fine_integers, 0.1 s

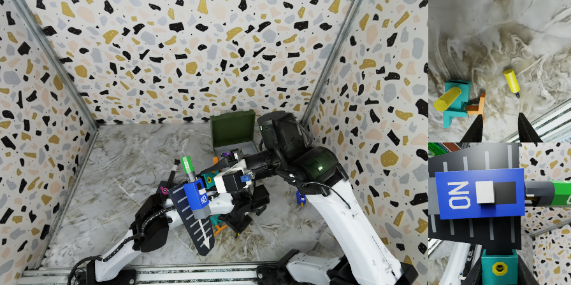R 134 -50 449, -6 93 -36, 75 27 60, 34. L 164 -134 70, 1 0 -100, -73 -68 -1, 36. Camera -119 -55 884, 64 -2 -77, -3 -100 0
13422,-4976,44904,-8887,-20497,-13744,3379,16395,-13365,6989,-28814,12481,-202,3597

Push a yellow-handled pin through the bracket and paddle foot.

13435,-4978,44910,-8883,-20500,-13771,0,16357,-14711,7653,-31017,9105,523,3598
